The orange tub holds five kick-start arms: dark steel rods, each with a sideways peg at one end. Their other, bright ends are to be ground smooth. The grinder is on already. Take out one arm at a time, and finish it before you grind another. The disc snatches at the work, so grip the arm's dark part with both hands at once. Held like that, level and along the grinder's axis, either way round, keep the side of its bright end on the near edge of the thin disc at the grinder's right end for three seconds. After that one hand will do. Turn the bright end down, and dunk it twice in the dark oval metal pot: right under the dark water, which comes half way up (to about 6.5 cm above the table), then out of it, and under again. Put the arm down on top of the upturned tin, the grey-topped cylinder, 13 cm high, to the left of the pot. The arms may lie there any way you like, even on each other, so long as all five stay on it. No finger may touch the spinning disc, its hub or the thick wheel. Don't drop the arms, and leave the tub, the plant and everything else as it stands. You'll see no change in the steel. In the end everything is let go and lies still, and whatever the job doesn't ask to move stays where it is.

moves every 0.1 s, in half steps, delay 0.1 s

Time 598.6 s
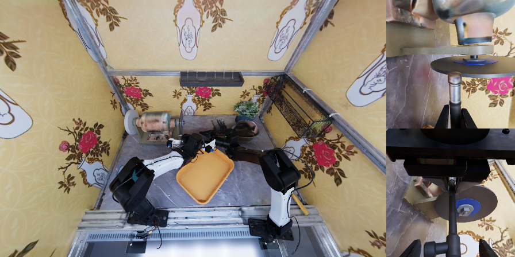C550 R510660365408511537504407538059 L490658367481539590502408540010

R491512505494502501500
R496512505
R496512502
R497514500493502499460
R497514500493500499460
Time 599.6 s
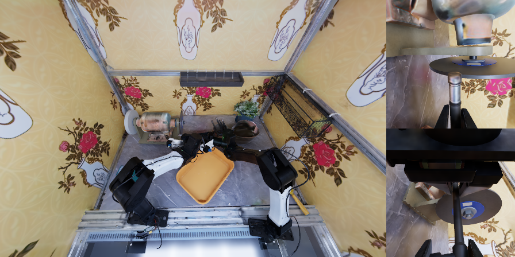C550 R509661365408512537504408539036 L490658367481538590501408539010

R500506516496500499490 L502502517
R502506517 L505502517
R505506519 L506502521
R508504519 L511500524
R508502522 L513500529
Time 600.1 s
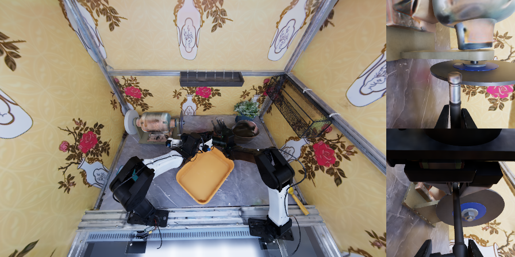C550 R507662367407512536504408540036 L488659369479539590501408540010

R510502523 L514498530
R510502519 L514498524
R510500516 L514496521
R510498516501502498490 L514496521
R511498514 L513496519
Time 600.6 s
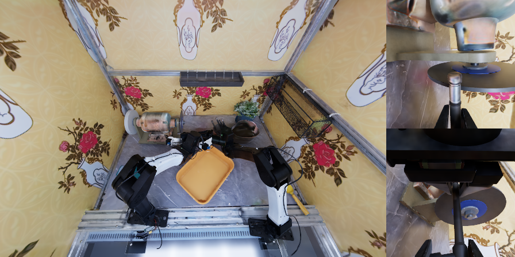C550 R507662370407512536504409540036 L488659371479539590501409541010

R511498512 L515496517
R511500509 L513498513
R511498509 L514496511
R511498509 L514498511
R511500509 L514498511
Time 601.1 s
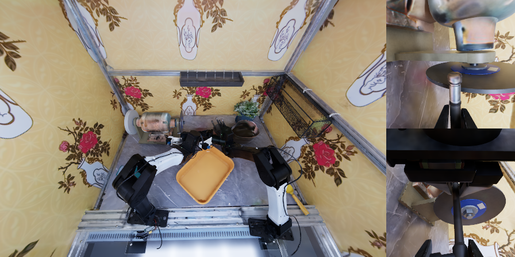C550 R507662370408512536504409540036 L488659372480539590501409540010

R508500506 L511498512
R503500503 L507498508
L505498504
L503498503
hold
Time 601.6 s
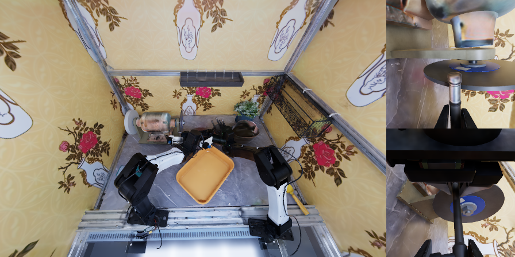C550 R508662371408512537504408540036 L489659373480539590501408540010

hold
hold
hold
hold
hold
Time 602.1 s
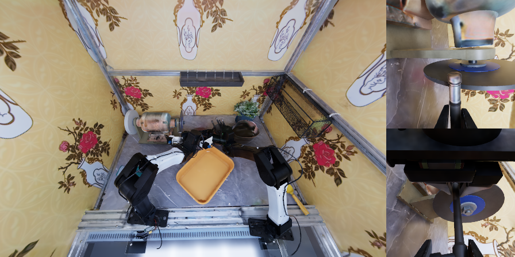C550 R509662371408512537504408540036 L489659373480539590501408540010

hold
hold
hold
hold
hold
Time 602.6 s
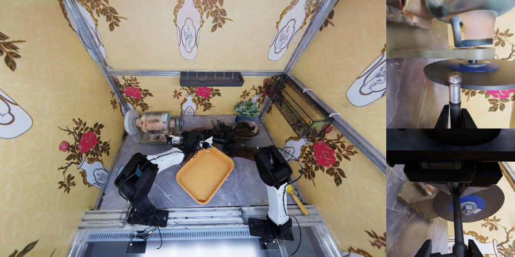C550 R509662371408512537504408540036 L490659373481539590501408540010

hold
hold
hold
hold
hold
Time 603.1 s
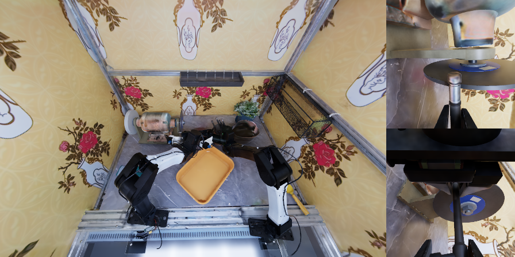C550 R509662371408512537504408540036 L490659373481539590501408540010

hold
hold
hold
hold
hold
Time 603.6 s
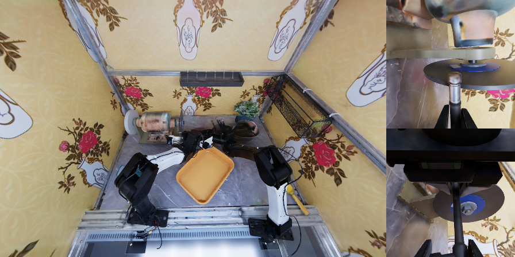C550 R509662371408512537504408540036 L490659373481539590502408540010

hold
hold
hold
hold
hold
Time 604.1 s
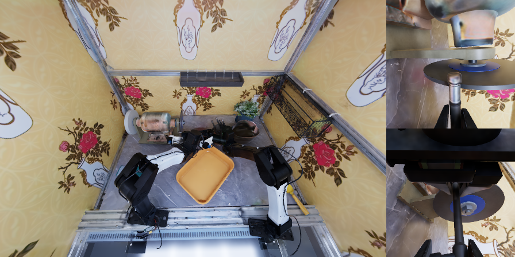C550 R509662371408512537504408540036 L490659373481539590502408540010

hold
hold
hold
hold
hold
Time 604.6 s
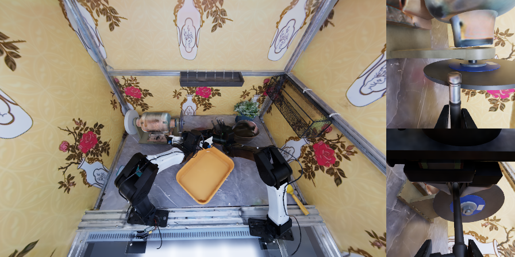C550 R509662371408512537504408540036 L490659373481539590502408540010

hold
hold
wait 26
R501500483 L500498482
R501500464 L499498463
R501500467 L496498466500498500523
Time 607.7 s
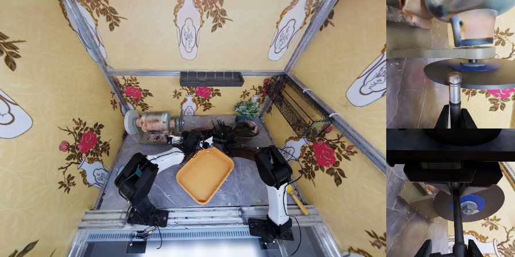C550 R509662370409513538504409540036 L490659373481539590503409541010

R499498476 L490498471501496498523
R493498487 L484500479501494498517
R492488491 L480508481500492497500
R492488491 L480506481500492497500
R492488491 L480506481500490497500
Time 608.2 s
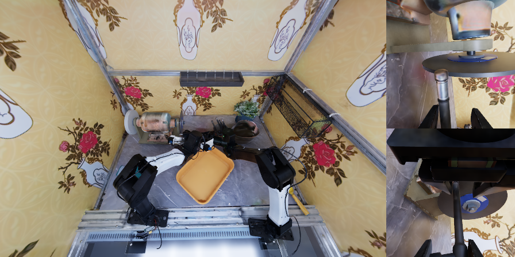C550 R510664368409514539503409541036 L492658371483539591505408540032

R499490489 L473506470498488499500
R509490489 L470506460497486500500
R532510490495500493490 L473494445496490502500
R549528491489504486490 L475484436499492502500
R567504485489510476490 L480490440497494503500
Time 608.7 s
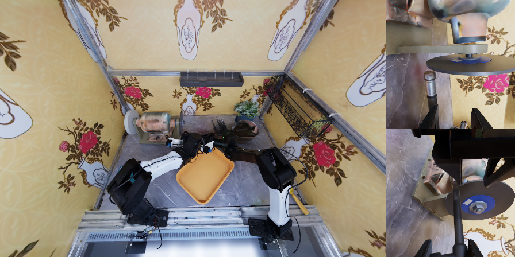C550 R512669364409520537499411546036 L490653364483537592500407537032

R581468483491516470490 L483508451492496507500
R562450491499514476490 L483528471490496510500
R556438491502514476490 L482540481487496513500
R560454487498514470490 L483544486487494513500
R560466487494516469490 L486538489488496511500
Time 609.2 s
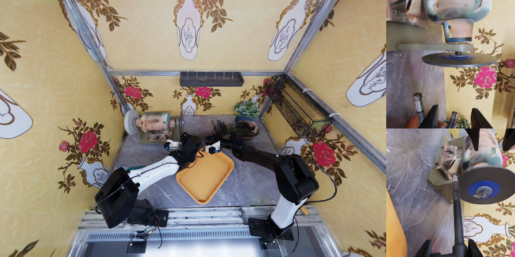C550 R523664360418538542487415551036 L490649359484535592498406535032

R567452487495518468490 L488536490490496510500
R570438487496518466490 L486536491490496510500
R563436492498516470490 L488532493491496508500
R566428492501518470490 L491526495492498507500
R570430490501518467490 L497518497495498503500
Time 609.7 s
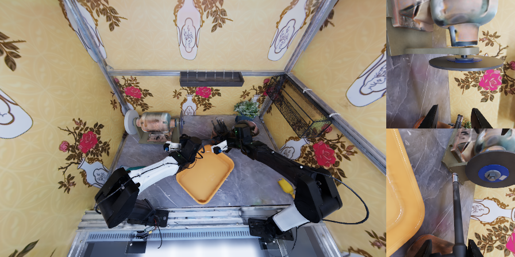C550 R535656355432556548475421556036 L488652358481537591500408538032

R564438490498516470490 L500514500
R568432489500518469490 L500510500
R571428486499518466490 L502504501
R564434488500516469490
R568426493504518470490
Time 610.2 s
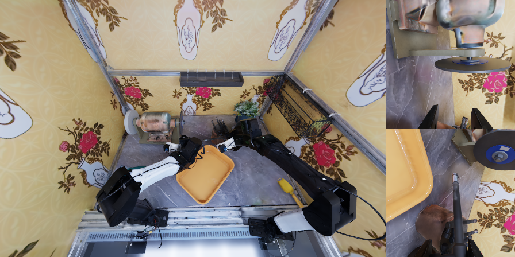C550 R546646351450570551464429561036 L488654358480539590501408540032

R572424497505518468490
R564436500504516473490
R573444515504518470490
R584462527502520466490
R573476531500518472490
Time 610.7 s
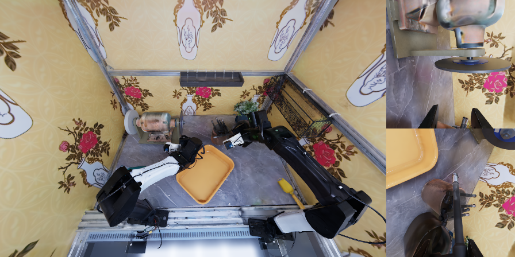C550 R558635351469576556457436563036 L488654358480539590501408540032

R578492540495520468490
R581502543493520464490
R572498541495518468490
R580494541496520466490
R586490544496522463490
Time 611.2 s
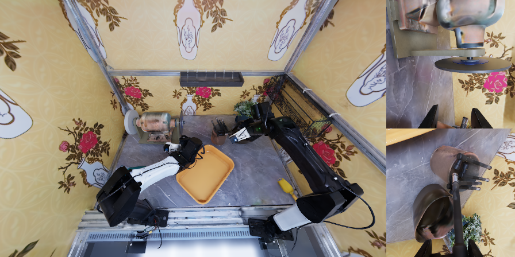C550 R571635357491583555452448570036 L488654358480539590501408540032

R574490542498518470490
R580494544498520468490
R586496544496522463490
R572492541498518468490
R570492554504518473490
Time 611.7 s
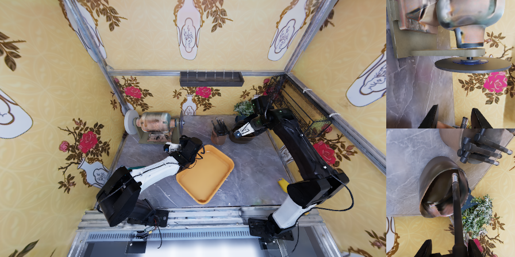C550 R583633365512584554450458576036 L488654358480539590501408540032

R566490564507516475490
R557488567511514480490
R548518562507512485490
R540546553502508488490
R532558552500506490490
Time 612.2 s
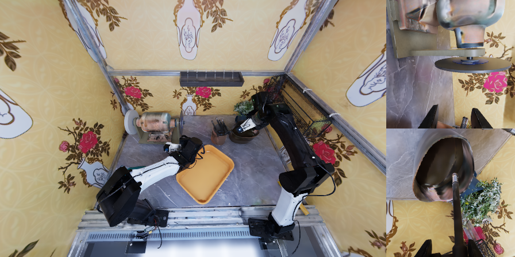C550 R591635373523581554451462578036 L488654358480539590501408540032

R530578552496506492490
R527588550495506493490
R526590547497504495490
R524566540499504494490
R524566537498504496490
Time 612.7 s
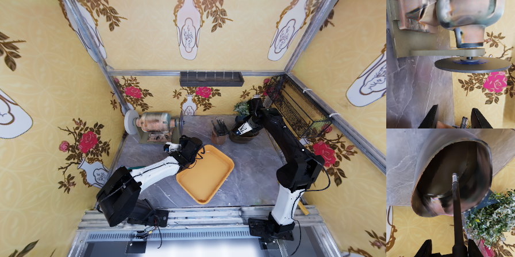C550 R593651377525584547450469581036 L488654358480539590501408540032

R523570539498504496490
R525586536493504497490
R524582530491504495490
R521564525493504497490
R516536518
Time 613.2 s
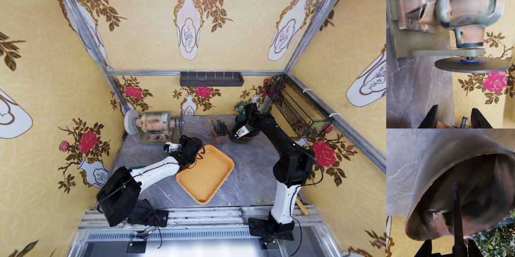C550 R595664381527586543450475583036 L488654358480539590501408540032

R515516517
R516504493494504498490
R520498470483504496490
R518470465485504496490
R517442473494504498490
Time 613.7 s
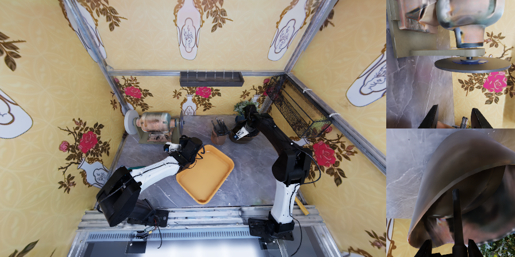C550 R596665378527588538450480584036 L488654358480539590501408540032

R516428487
R515428491504504498490
R515436491504504498490
R513448493506504499490
R514456496506504499490
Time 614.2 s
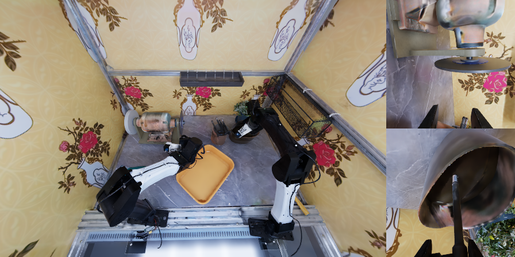C550 R596655376527588538450479584036 L488654358480539590501408540032

R513456500507504498490
R512450504511504499490
R512454504511504499490
R513458503508504499490
R512454504508504499490
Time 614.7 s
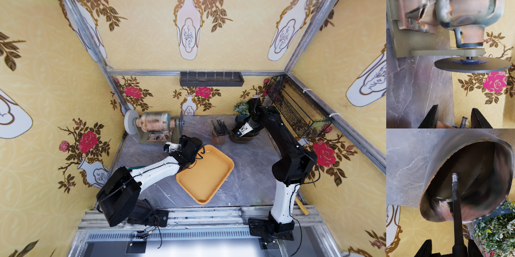C550 R596652376527588539450478584036 L488654358480539590501408540032

R511454506511504499490
R512468504508504499490
R512484502
R514484501
R512484502
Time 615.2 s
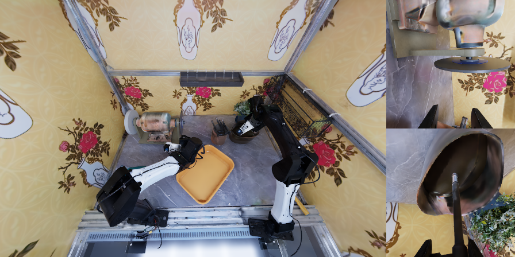C550 R595648377527587542450475583036 L488654358480539590501408540032

R512484502
R512484502
R512484502
R510484503
R506488502
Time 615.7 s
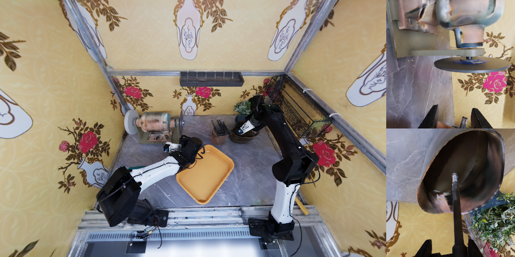C550 R597647377527586542451475583036 L488654358480539590501408540032

R503492500
hold
hold
hold
hold
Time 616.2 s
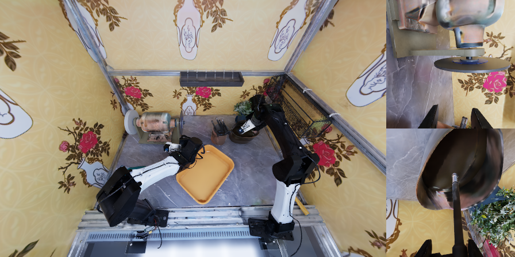C550 R597646377528586543451474583036 L488654358480539590501408540032

hold
hold
hold
hold
hold
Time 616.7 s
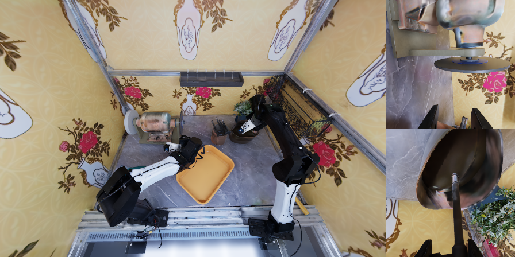C550 R597646377528586543451474583036 L488654358480539590501408540032

R500504500
R500506500
R500506500
R500506500
hold
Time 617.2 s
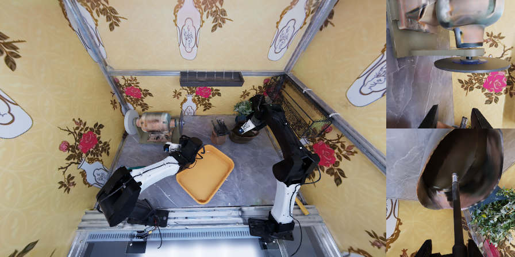C550 R597646377528586543451474583036 L488654358480539590501408540032

hold
hold
hold
hold
hold
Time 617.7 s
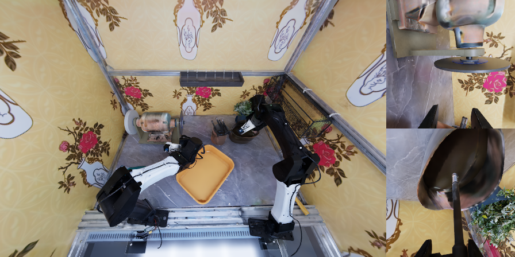C550 R597646377528586543451474583036 L488654358480539590501408540032

hold
hold
hold
hold
hold
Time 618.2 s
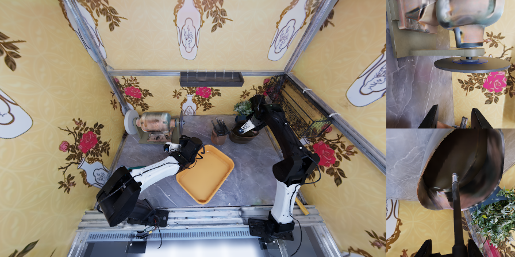C550 R597646377528586543451474583036 L488654358480539590501408540032

hold
hold
hold
hold
R494510529510498500490
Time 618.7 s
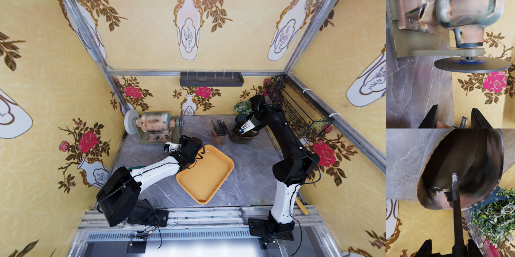C550 R597646377528586543451474583036 L488654358480539590501408540032

R492520558523496500490
R491516555523496500490
R493532543516496500490
R495540532511494499490
R495562525504494498490
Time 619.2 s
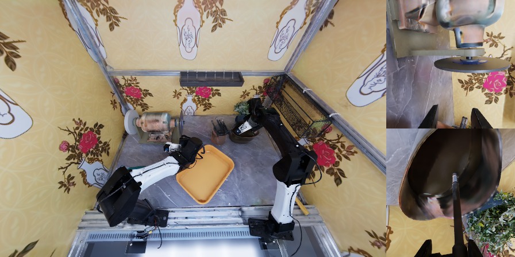C550 R597655383528583548451469582036 L488654358480539590501408540032

R496552520501494498490
R496542520501494498490
R498548519500494497490
R495548509496496502490
R492540504493498505490
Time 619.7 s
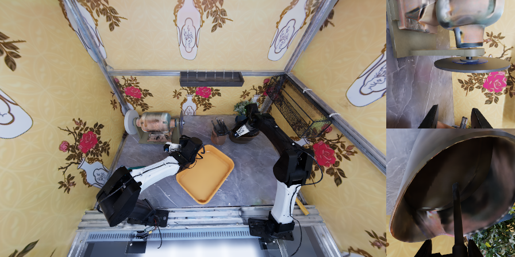C550 R597664383528584547450471582036 L488654358480539590501408540032

R493516499499504514490
R493504492500512523490
R501482483505520532490
R507460472507526539490
R508440465510530544490
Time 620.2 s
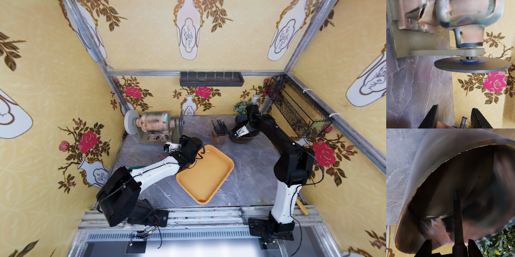C550 R597664382522586546461465585036 L488654358480539590501408540032

R506428461513532547490
R502432460512532549490
R497444459511530550490
R494454459508530550490
R493456458508530550490
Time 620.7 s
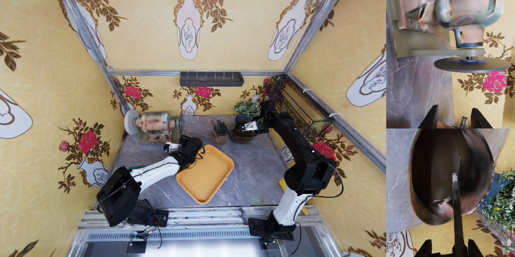C550 R602650375511585552491449586036 L488654358480539590501408540032

R491452464511530550490
R490448468514532550490
R481452479517532549490
R472460487518532551490
R452474499518532551490
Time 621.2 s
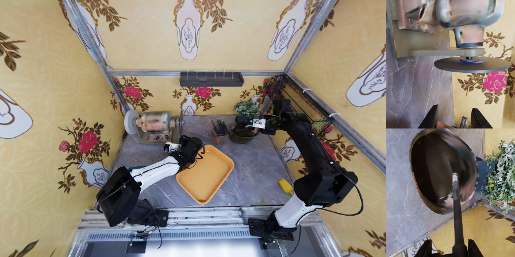C550 R602641368502582557524444579036 L488654358480539590501408540032

R439482512520532552490
R428486519521532553490
R414484523524530553490
R410480525526530554490
R412472529528532554490
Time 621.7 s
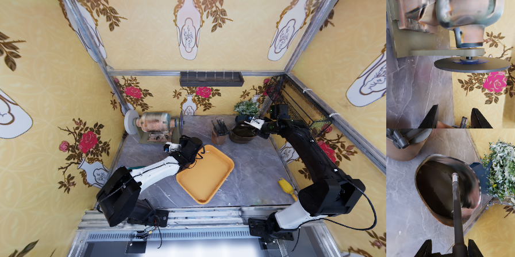C550 R592643366494578563555450567036 L488654358480539590501408540032

R414472533531534554490
R414474536531534554490
R414482539531534554490
R416486543531536554490
R415488544531538554490
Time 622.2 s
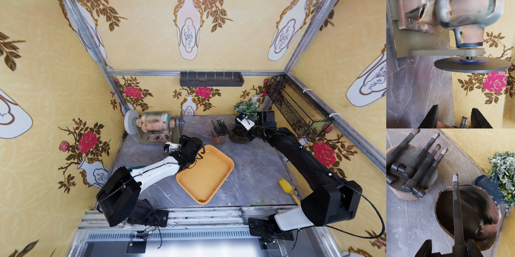C550 R575647368488569571579463549036 L488654358480539590501408540032

R414486546531538554490
R411488546529534550490
R415498544526530547490
R433504541519524536490
R441514537514520530490
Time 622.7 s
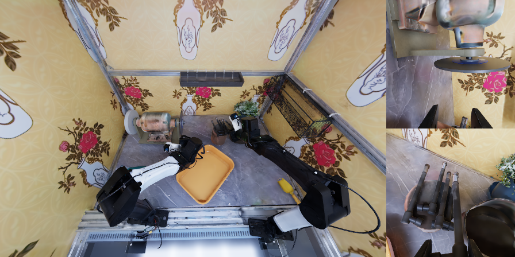C550 R559649370486558580593481531036 L488654358480539590501408540032

R448510535513518526490
R451508532514516524490
R453508529512512520490
R460506527512510517490
R466504526511508514490
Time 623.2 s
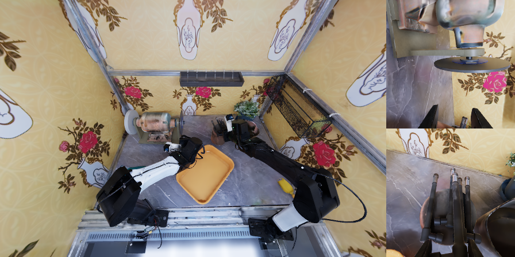C550 R552652373487555583597491522036 L488654358480539590501408540032

R468502523511508512490
R468502523510506510490
R470506522510506510490
R468506523510504510490
R472502521509504508490
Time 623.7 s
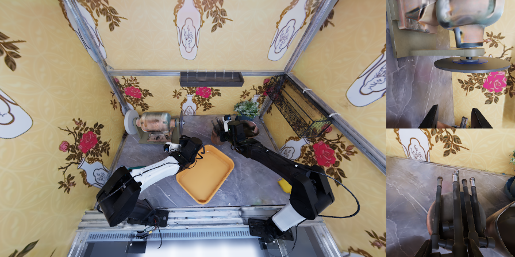C550 R548654374487553584598495518036 L488654358480539590501408540032

R476498520509502508490
R481496518509502505490
R482496519509500505490
R482496519507500503490
R482498519507500503490
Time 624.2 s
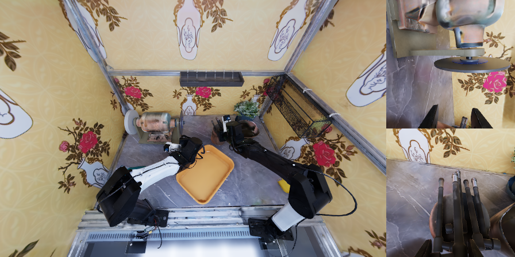C550 R547654374488552585599497516036 L488654358480539590501408540032

R485496516507500503490
R490488512507500503490
R495480509507500503490
R498482506
R499488504
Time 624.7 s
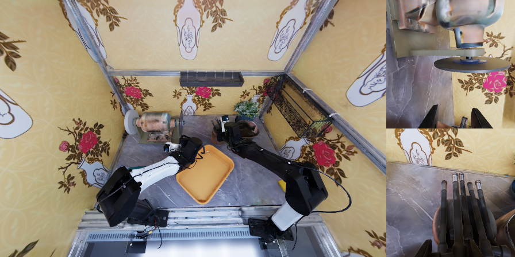C550 R545655376487550586599497516036 L488654358480539590501408540032

R500492503
R499494502
hold
hold
hold
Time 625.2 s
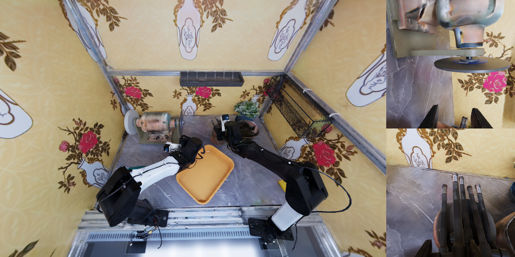C550 R545654376487549586599498516036 L488654358480539590501408540032

hold
hold
hold
hold
hold
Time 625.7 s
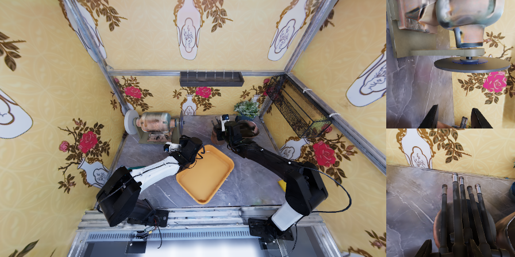C550 R545654376487549586599498516036 L488654358480539590501408540032

hold
hold
hold
hold
hold
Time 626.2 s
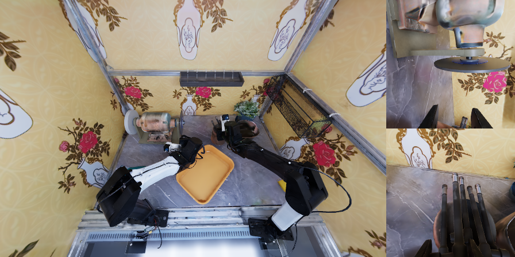C550 R545654376487549586599498516036 L488654358480539590501408540032

hold
hold
hold
hold
hold
